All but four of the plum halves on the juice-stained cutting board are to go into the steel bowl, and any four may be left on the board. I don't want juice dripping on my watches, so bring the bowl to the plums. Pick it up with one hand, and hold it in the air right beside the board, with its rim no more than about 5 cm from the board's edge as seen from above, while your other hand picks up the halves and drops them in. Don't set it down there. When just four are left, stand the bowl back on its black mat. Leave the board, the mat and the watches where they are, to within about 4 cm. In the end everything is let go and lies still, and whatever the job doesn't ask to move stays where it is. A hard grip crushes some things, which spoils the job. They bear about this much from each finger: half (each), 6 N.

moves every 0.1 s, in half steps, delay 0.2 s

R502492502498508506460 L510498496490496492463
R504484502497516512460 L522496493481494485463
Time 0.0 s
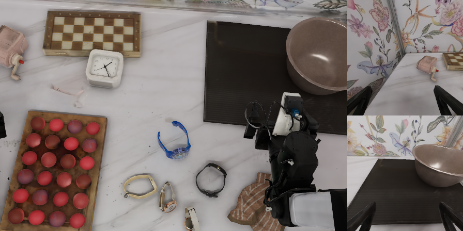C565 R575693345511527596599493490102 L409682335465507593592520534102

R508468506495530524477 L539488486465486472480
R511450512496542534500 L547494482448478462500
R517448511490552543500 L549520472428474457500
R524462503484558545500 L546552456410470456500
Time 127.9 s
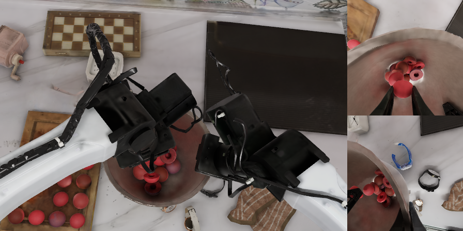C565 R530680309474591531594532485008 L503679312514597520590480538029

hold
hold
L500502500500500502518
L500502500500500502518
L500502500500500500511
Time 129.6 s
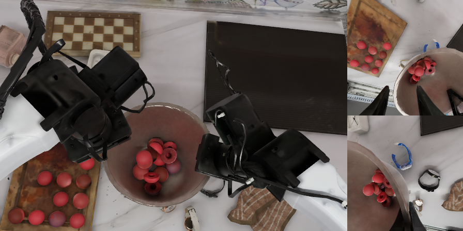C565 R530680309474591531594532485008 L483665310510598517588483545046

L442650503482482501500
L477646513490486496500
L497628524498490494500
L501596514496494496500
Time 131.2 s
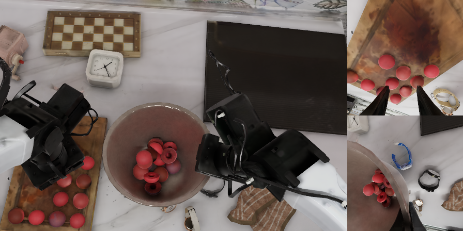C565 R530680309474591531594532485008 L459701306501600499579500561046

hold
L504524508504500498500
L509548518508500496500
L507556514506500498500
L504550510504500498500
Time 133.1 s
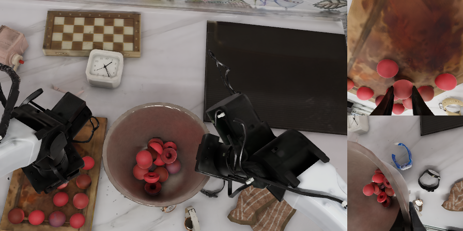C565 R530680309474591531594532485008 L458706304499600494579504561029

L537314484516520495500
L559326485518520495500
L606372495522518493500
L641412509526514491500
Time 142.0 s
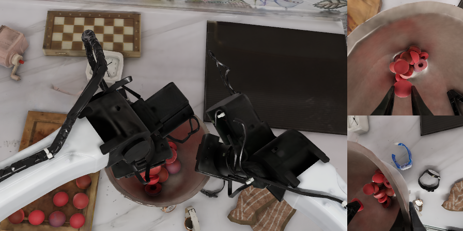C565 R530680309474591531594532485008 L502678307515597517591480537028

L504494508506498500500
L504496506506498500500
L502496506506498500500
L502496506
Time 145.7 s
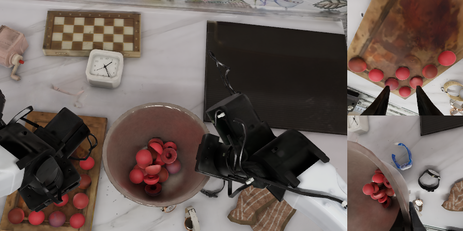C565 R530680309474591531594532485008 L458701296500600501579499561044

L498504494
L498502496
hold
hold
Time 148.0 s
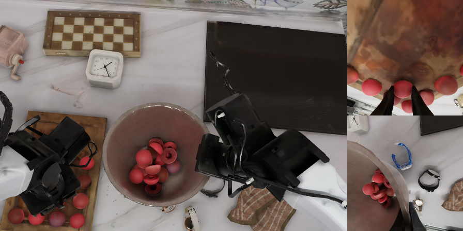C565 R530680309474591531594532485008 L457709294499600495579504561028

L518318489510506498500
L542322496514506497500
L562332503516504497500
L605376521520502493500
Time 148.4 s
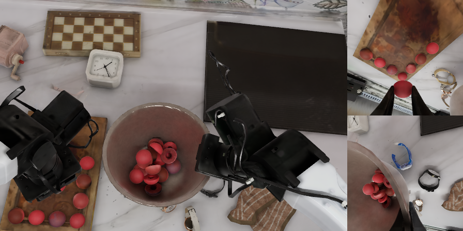C565 R530680309474591531594532485008 L462685297503600501581497559028

L640420538522500493500
L662472544522500491500
L675498550524502489500
L638534546523500485500
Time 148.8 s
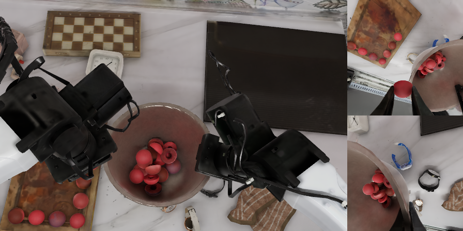C565 R530680309474591531594532485008 L482665301510599512584485553028

L608556543521498481500
L547558520512498491500
L510552508506496502500
L502530502
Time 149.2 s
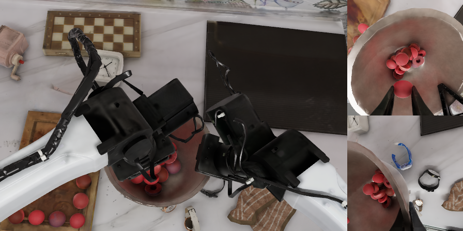C565 R530680309474591531594532485008 L502673305514598517585480548028

L502510502
L506498506506498498500
L506494508506498498500
L504494506506498498500
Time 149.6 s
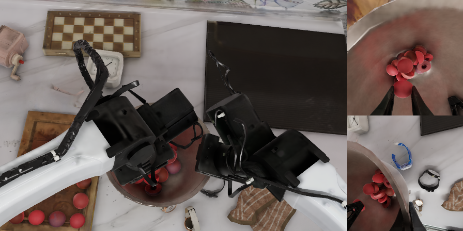C565 R530680309474591531594532485008 L502679305512598516585482549028

L504496504506498498500
L504496504
L502496502
L500494500
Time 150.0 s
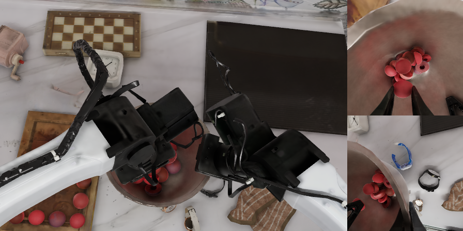C565 R530680309474591531594532485008 L502679306512598517585481549028

L500494498
L498496498
L498496498
L500496498
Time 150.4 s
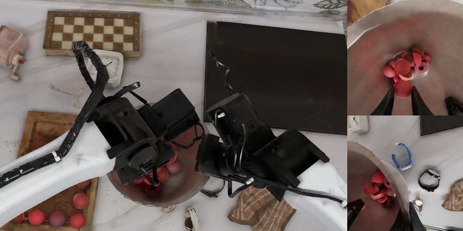C565 R530680309474591531594532485008 L502679306512598519585480550028

L500492498
L500492500
L500492500
L500494500
L500494500
L500496500
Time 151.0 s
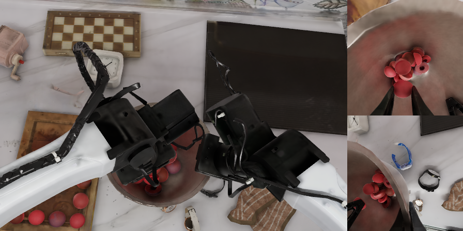C565 R530680309474591531594532485008 L502679306512598519585480550028

hold
hold
hold
L500500500500500500518
L500500500500500500518
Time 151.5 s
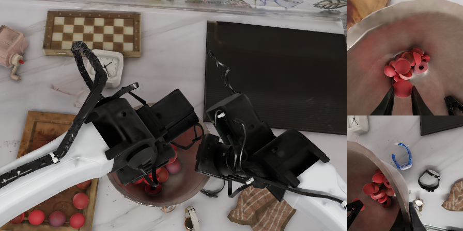C565 R530680309474591531594532485008 L502679306512597519584480549028

L500500500500500500512
hold
hold
hold
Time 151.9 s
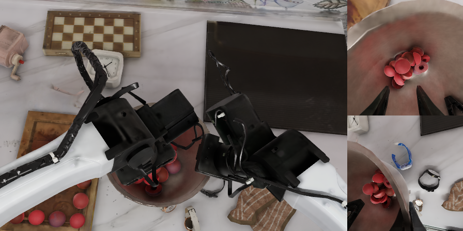C565 R530680309474592531594532485008 L502679306512597519584480549046

L486476491496500504500
L471450481492500510500
L436426469490498508500
L406416458488496507500
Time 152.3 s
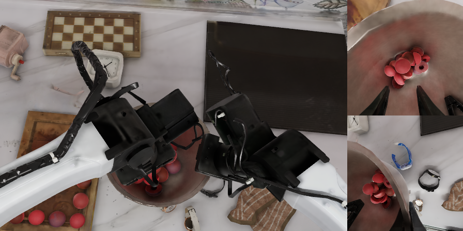C565 R530680309474592531594532485008 L502677306512598519585480550046

L367446444484494509500
L345474441482492507500
L339518437478492511500
L347542437476492511500
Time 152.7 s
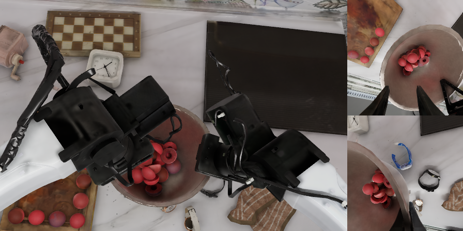C565 R530680309474592531594532485008 L489664301512597519583479552046

L374576454480494507500
L392598467484494503500
L411624470484494503500
L425636473482492503500
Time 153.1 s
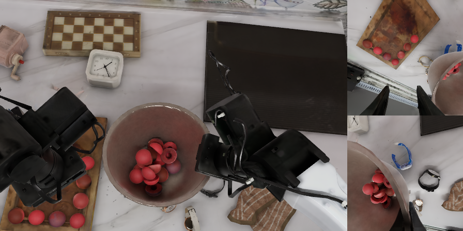C565 R530680309474592531594532485008 L463670292506599511579488561046

L451628490490494500500
L474614509498496496500
L488584507498498496500
L490562492494500498500
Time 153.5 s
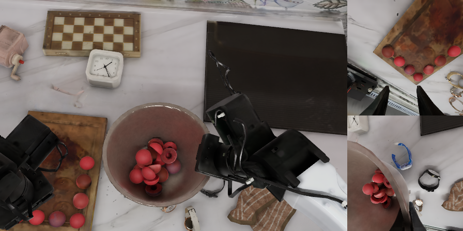C565 R530680309474592531594532485008 L449691287501600502574498567046

L496536490492500498500
L498522490492500500500
L500514494492500498500
L500512494492500500500
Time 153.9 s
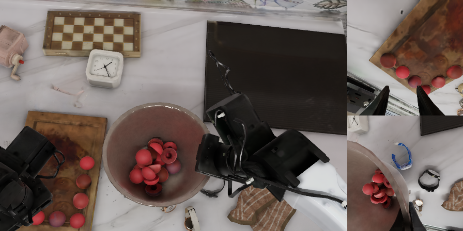C565 R530680309474592531594532485008 L447700286501600502574498568046

L498512492492500500500
L498512492492500500500
L498512492492500500500
L498508494494502500500
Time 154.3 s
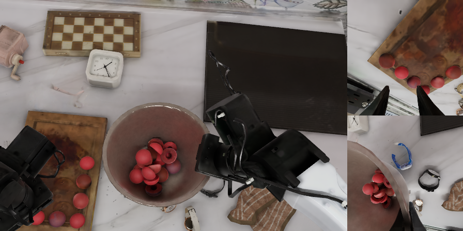C565 R530680309474592531594532485008 L447700286501600502573498568046

L500504496
hold
hold
hold
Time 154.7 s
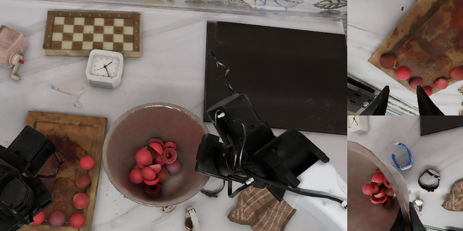C565 R530680309474592531594532485008 L447701286501600499574500567046

L504522508504500498500
L511546518510500496500
L507554512506500498500
L504546508504498498500
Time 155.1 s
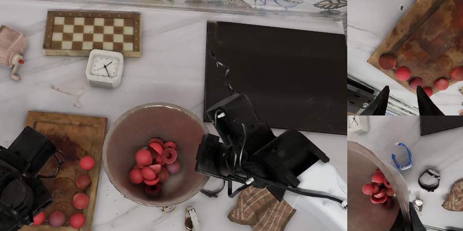C565 R530680309474592531594532485008 L447703286501600499574500567046

L504524508504498498500
L502512504502500500500
L502504504502500500480
L502502502500500500480
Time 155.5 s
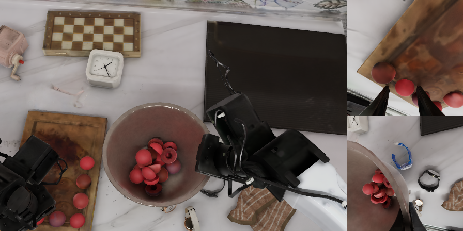C565 R530680309474592531594532485008 L447710285501600499574500567046

L502500502500498500488
hold
hold
hold
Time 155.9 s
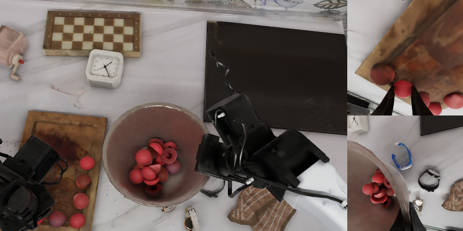C565 R530680309474592531594532485008 L447710285501600499574500567028

L494480490496500502500
L487462479490500506500
L491420476490500506500
L497384482492500506500
L524352499502504502500
L542342506508508500500
L561344511510512500500
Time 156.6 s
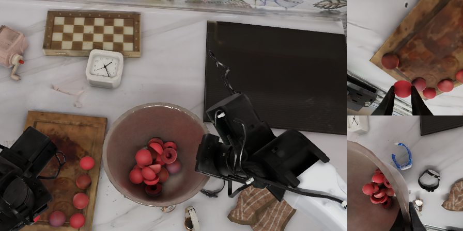C565 R530680309474592531594532485008 L447699285500600497574502567027

L565352515512512499500
L589378530512510499500
L610400545516510497500
L637438556520512497500
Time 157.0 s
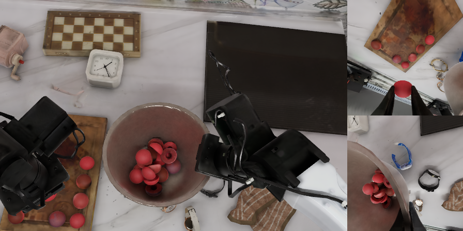C565 R530680309474592531594532485008 L461674291507600506579491560027

L651464565522512493500
L655492565524512493500
L661504571526512489500
L629532560523508487500
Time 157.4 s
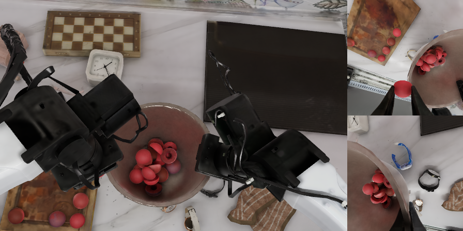C565 R530680309474592531594532485008 L484665299510599512585485551027

L598554549521502483500
L541558524512498493500
L506552508504498502500
L502528506
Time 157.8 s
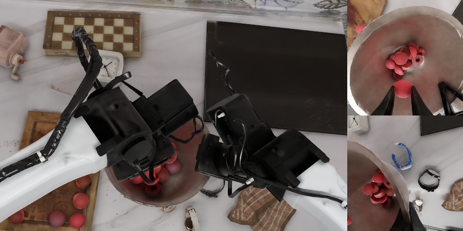C565 R530680309474592531594532485008 L502673305515597517587479544027

L504510506506498502500
L506500508508498500500
L506498508506498500500
L504498508506498500500
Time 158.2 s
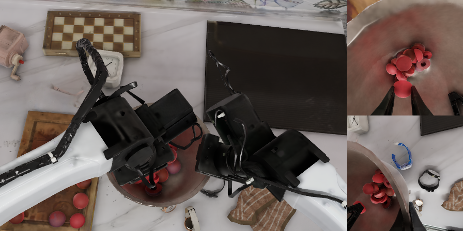C565 R530680309474592531594532485008 L502679305513598516587481545027

L502498506506498500500
L504498506
L502500504
L500500502
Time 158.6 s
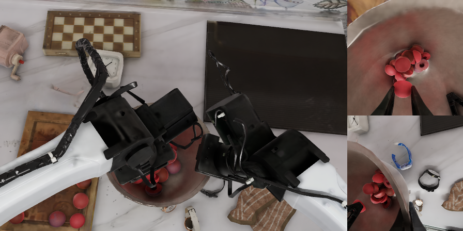C565 R530680309474592531594532485008 L502678306513598518587480545027

hold
hold
hold
hold
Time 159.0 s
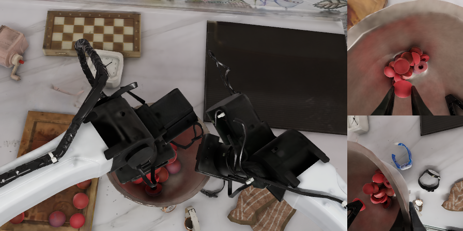C565 R530680309474592531594532485008 L502679306513597519586479546027

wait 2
L500498500500500500520
L500498500500500500520
L500498500500500500512
hold
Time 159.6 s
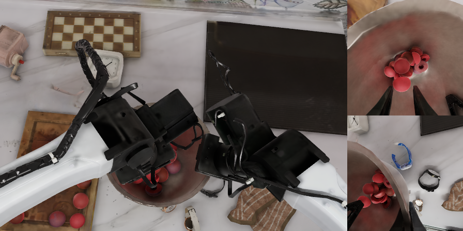C565 R530680309474592531594532485008 L502679306513597519587480546041

hold
hold
L483472489496500504500
L469446479492502510500
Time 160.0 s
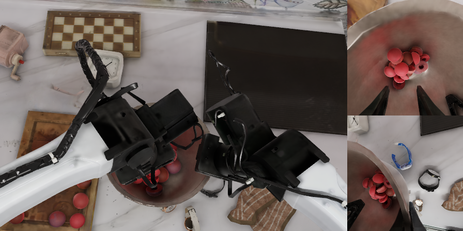C565 R530680309474592531594532485008 L502679306513597519587480546047

L430422461488500509500
L395414445486500507500
L356446425482500509500
L334470420482500507500
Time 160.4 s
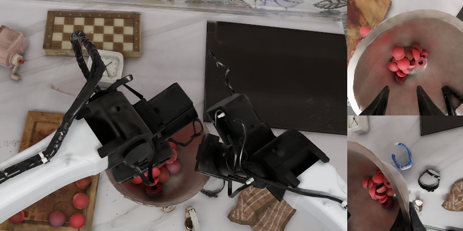C565 R530680309474592531594532485008 L499672304511598518587482546047

L345526429482500505500
L371568444486500501500
L402614457484500503500
L426640467484498501500
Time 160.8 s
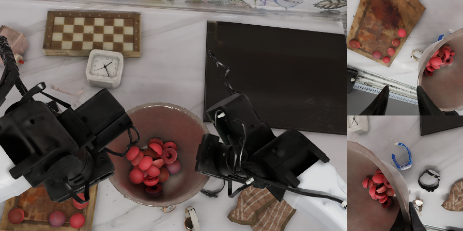C565 R530680309474592531594532485008 L474669293507599512586488550047

L461634488492500496500
L486618507500500490500
L498580506502500490500
L494556496496500496500
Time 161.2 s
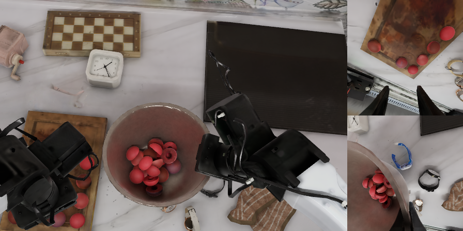C565 R530680309474592531594532485008 L458692286499600500584501554047

L498530494
L498516494
L500508496
L500504496
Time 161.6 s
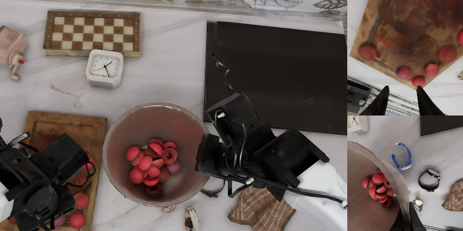C565 R530680309474592531594532485008 L457701285499600500584500554047

L498504494
L498504494
L498504494
L498504494
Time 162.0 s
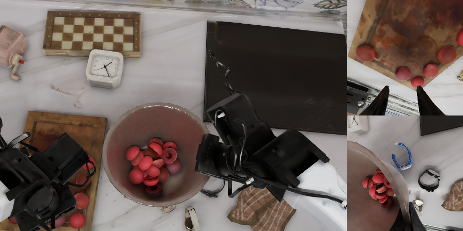C565 R530680309474592531594532485008 L457701285500600500584500554047

L500502496
hold
hold
hold
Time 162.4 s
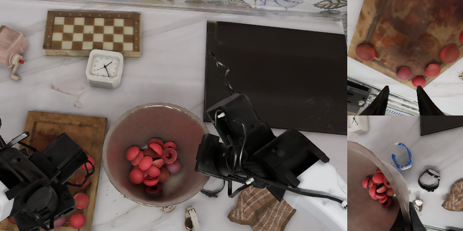C565 R530680309474592531594532485008 L457701285501600499584500554047

hold
L508522510506500496500
L517544517510498494500
L513554511506500496500
L508546508504500498500
L506526506504500498500
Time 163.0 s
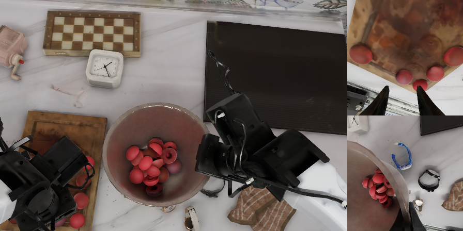C565 R530680309474592531594532485008 L457706284501600498584500553047

L504512502502500498500
L504504502502500500482
L504502502502500500482
L504502502502500500489
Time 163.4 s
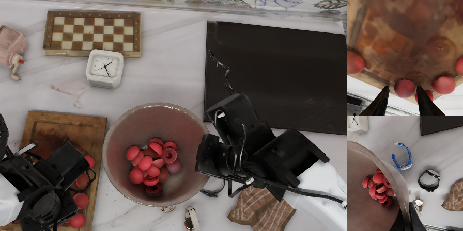C565 R530680309474592531594532485008 L457710284501600498585500553043

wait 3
L494484492496500502500
L485466483492498506500
L485428481492500508500
L489390482492500506500
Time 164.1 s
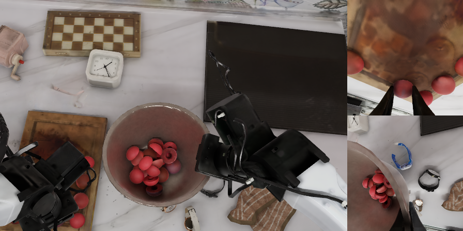C565 R530680309474592531594532485008 L457710284500600498584501553030

L510356500504504500500
L520342505508510500500
L532342508512512497500
L539346514512512499500
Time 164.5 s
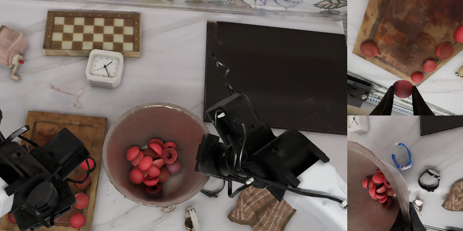C565 R530680309474592531594532485008 L459695286501600498585500553030

L563370529516512497500
L586392544516510497500
L615432559518512495500
L631456572522510491500
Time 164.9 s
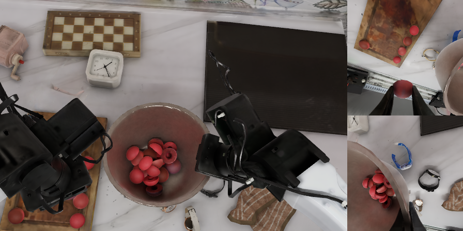C565 R530680309474592531594532485008 L471671291508599508589489545030

L640488576524510489500
L644506577525510487500
L613532565521506485500
L587552552519502485500
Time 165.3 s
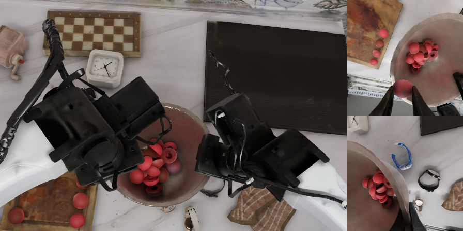C565 R530680309474592531594532485008 L492667301512598514592483537030

L537550526512500491500
L506548506504498502500
L500526504
L502508508
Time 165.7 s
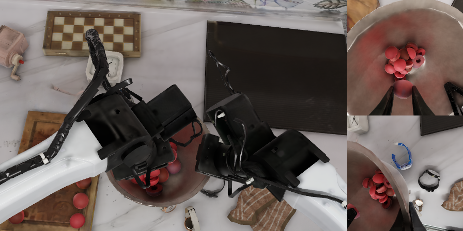C565 R530680309474592531594532485008 L503675305516597518592479533030

L505496512506498498500
L504496510
L502498508
L502498506
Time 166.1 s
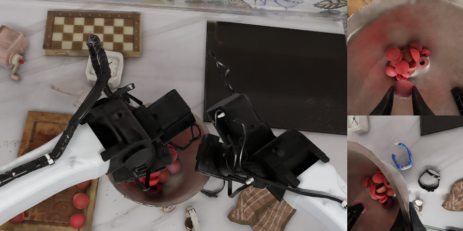C565 R530680309474592531594532485008 L502679305514597517592480533030

L502498506
L500498504
hold
hold
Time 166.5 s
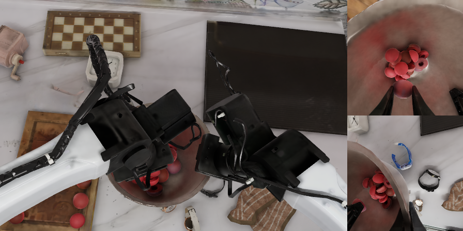C565 R530680309474592531594532485008 L502678306515597519592480534030

hold
hold
hold
L500498500500500500516
L500498500500500500516
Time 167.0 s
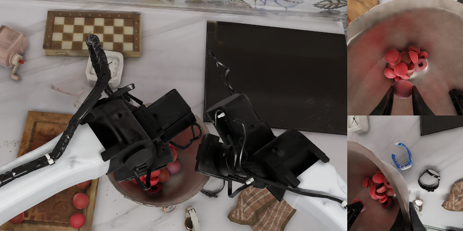C565 R530680309474592531594532485008 L502678306515597520592479534030

L500498500500500500510
hold
hold
hold
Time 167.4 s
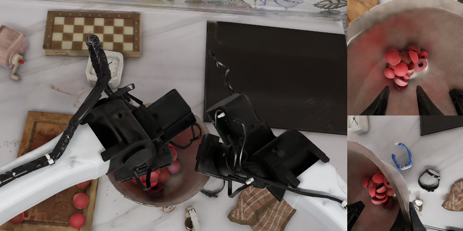C565 R530680309474592531594532485008 L502678306514597520592479534045

L485474489496500506500
L469450477492500510500
L436426455488498511500
L405420434486496509500
